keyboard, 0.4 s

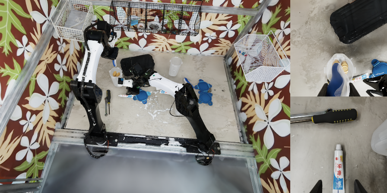R -102 866 497, -62 79 -1, -1 0 100, 43. L -180 682 622, 11 92 37, 96 0 -27, 26. Camera 944, 1 88 47, 100 -2 0

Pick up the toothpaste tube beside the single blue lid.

R> a12 f15 w3 L> a1 f27 w2 k3 x4
